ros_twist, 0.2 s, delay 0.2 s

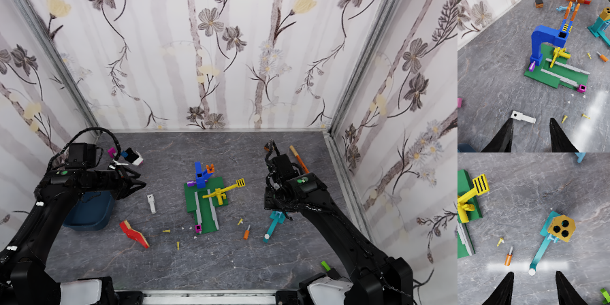R 263 -215 173, 35 5 -93, -6 -99 -8, 42. L 316 226 225, 45 -59 -67, -80 -60 -1, 36. Camera -128 -65 903, 64 0 -77, 0 -100 0

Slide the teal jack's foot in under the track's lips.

right_twist: {linear: {x: -0.003, y: -0.013, z: -0.066}, angular: {x: -0.17, y: -0.24, z: -0.63}}
right_gripper: {position: 0.043}
left_twist: {linear: {x: 0.000, y: 0.003, z: -0.005}, angular: {x: 0.00, y: 0.02, z: 0.01}}
left_gripper: {position: 0.037}
